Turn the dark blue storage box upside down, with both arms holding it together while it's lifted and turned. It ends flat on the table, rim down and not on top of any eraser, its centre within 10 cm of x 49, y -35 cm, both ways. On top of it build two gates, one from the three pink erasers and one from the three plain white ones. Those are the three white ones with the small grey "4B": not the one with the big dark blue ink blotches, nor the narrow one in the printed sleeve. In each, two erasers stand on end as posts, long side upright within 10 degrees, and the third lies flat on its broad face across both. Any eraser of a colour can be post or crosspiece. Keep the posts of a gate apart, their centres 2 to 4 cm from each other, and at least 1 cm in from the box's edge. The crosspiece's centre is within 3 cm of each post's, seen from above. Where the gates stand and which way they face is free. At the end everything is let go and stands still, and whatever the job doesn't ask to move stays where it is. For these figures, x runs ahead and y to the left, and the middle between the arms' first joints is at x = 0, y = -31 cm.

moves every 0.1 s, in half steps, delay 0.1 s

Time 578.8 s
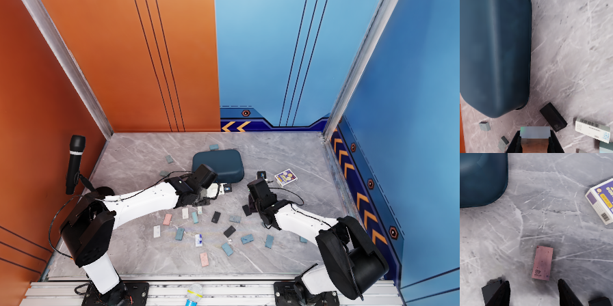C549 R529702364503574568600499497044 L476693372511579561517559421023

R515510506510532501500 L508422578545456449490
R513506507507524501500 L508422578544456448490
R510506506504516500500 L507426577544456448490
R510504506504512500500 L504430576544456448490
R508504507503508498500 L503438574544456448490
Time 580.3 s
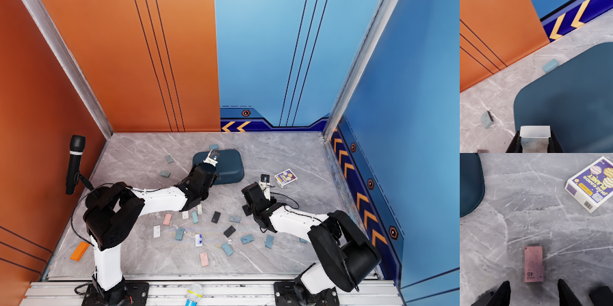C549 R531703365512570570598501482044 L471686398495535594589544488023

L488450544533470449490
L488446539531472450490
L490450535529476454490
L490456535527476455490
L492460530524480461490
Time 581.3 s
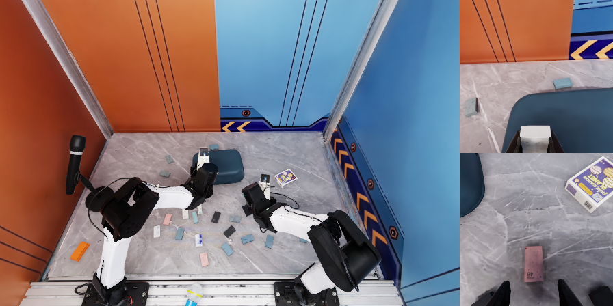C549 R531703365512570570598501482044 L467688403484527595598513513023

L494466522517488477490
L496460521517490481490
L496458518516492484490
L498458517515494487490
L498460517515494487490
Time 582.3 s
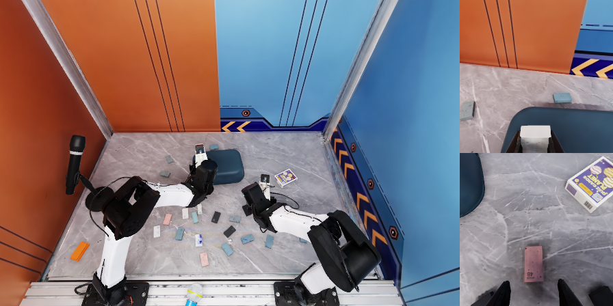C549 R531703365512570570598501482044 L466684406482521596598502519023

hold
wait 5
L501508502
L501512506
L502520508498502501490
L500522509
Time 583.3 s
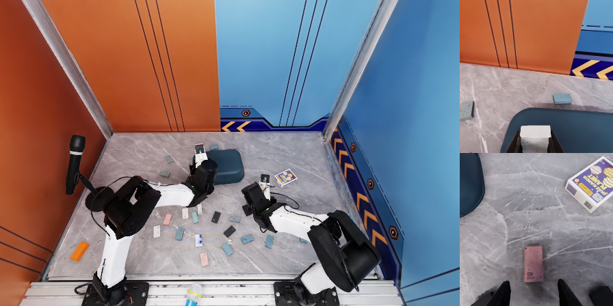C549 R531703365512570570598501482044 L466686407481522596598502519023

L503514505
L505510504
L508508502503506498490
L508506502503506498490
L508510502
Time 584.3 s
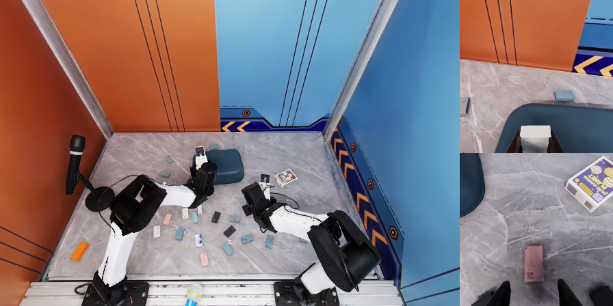C549 R531703365512570570598501483044 L466690408481521596598501519023

L504508495
L502508496
L504508495
L504508495
L502508496
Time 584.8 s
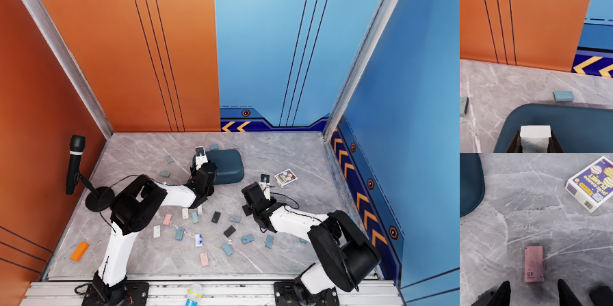C549 R531703365512570570598501483044 L466690408482520596598500519023

L502508496
L501506497
L501504497
hold
hold
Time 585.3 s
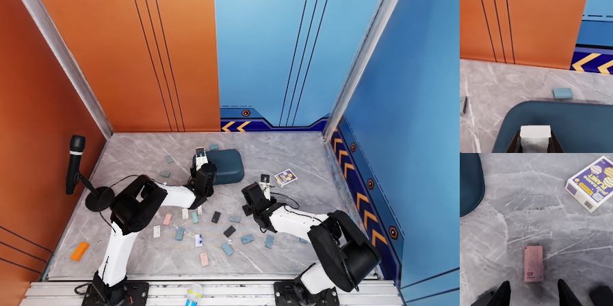C549 R531703365512570570598501483044 L466691408483521596598502517023

hold
hold
L500500500500500500529
L500500500500500500530
L500500500500500500520
hold
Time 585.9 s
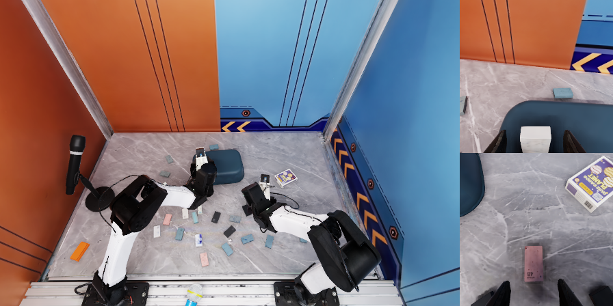C549 R531703365512570570598501483044 L466691408483521596598501517051

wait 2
L502492495
L501482490
L503466480
L502446476
L505434468494502501500
L508428466489506501500
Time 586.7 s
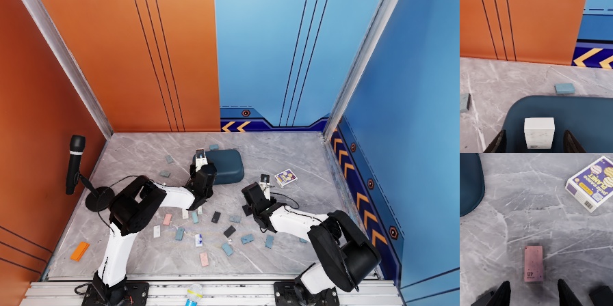C549 R531703365512570570598501483044 L466690405483523596599504516051

L504444463476510502500
L499472462466514505500
L492498458455516505500
L486510455448516506500
L480512449445516504500
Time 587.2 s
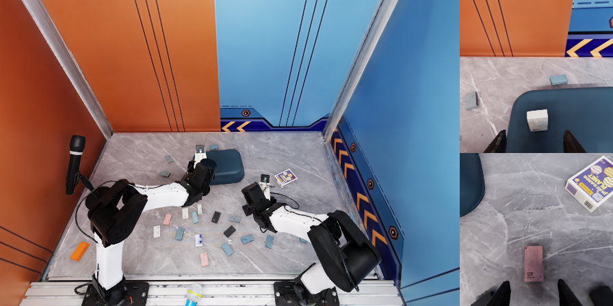C549 R531703365512570570598501483044 L467686399490541591599511506051

L470508448444512502500
L461508444444510499500
L456510438443508500500
L452516428442506499495
L451514422440506500495
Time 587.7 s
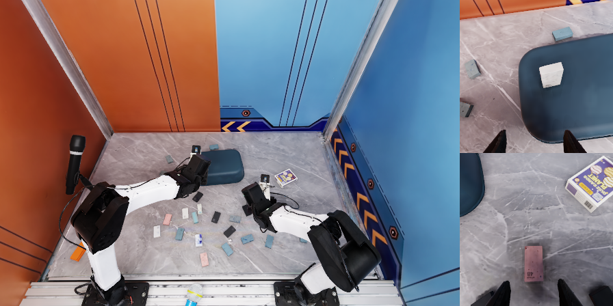C549 R531703365512570570598501483044 L460692390494569572599514495050

L449514414442504499500
L447510410443504500500
L448510408443502500500
L447508406443502500500
L462496429458500499500
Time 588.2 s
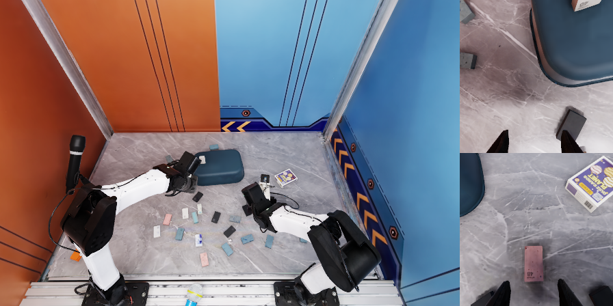C549 R531703365512570570598501483044 L451700376494590543598513488047

L461494428458500499500
L459494424456502500500
L468488440467502498500
L463492434463502500500
L466492432461502499500
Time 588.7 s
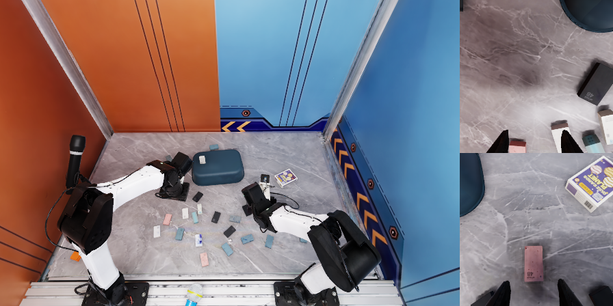C549 R531703365512570570598501483044 L444705365494598520598509485047

L467492438465502499500
L469492442463500500500
L476494445465500499500
L477496447465500499500
L477498451466500501500
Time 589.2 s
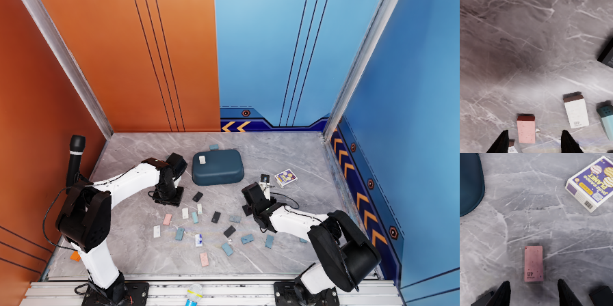C549 R531703365512570570598501483044 L439706357495600502598505483047

L483496461473500501500
L487492464478500501500
L487490466478498501500
L486492467477498499500
L484494468475496500500
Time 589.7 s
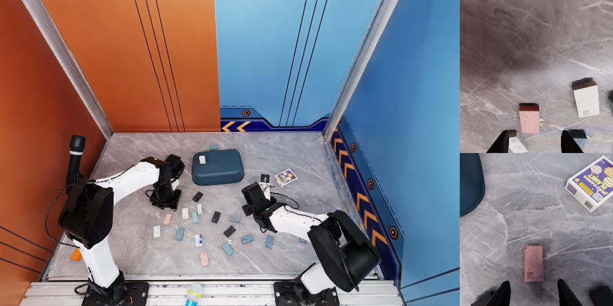C549 R531703365512570570598501483044 L437708353496600491598503483047

L486492467475498500500
L486490467478498501500
L490488471482498501500
L491486475485498502500
L492486477488498502500
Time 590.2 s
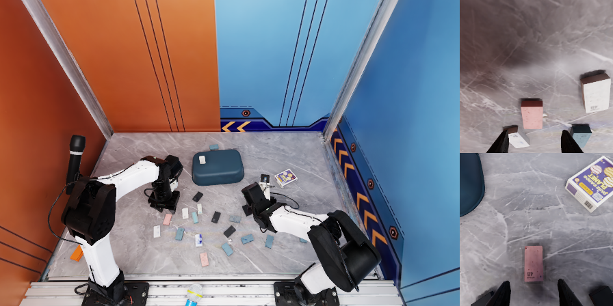C549 R531703365512570570598501483044 L436709351497599484599501483047

L491486480488498502500
L492486482490498503500
L492486482490498503500
L493488483492498502500
L495490487492498502500
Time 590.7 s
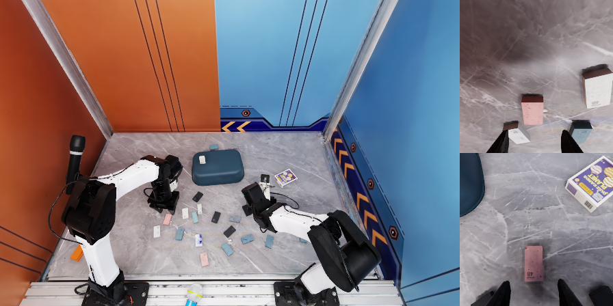C549 R531703365512570570598501483044 L436708349496598481599501484047

L497494490
L498496497
L498500497
hold
hold
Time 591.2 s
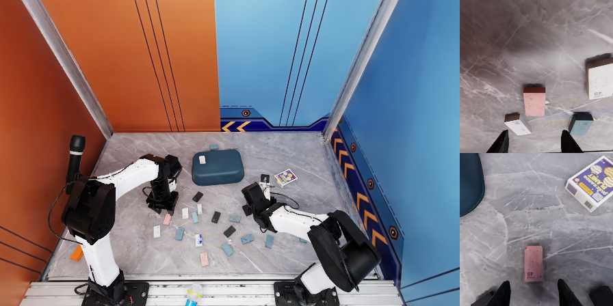C549 R531703365512570570598501483044 L435707348496598478599501484047

hold
L499518503
L499532503
L499534503502498499500
L498538501
L499534503
L500534504
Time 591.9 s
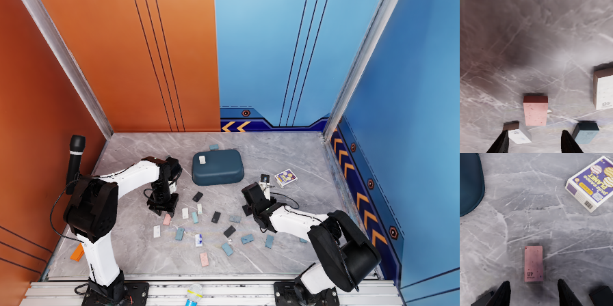C549 R531703365512570570598501483044 L435711348496597478599501485047

L499528503
L501526502
L501524502
L501526502
L500526500
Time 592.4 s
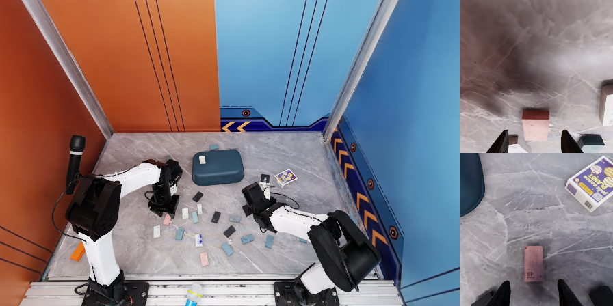C549 R531703365512570570598501483044 L435715349496598479599501485047

L500522500
L499518498
L499516498
L499514498
L499512498
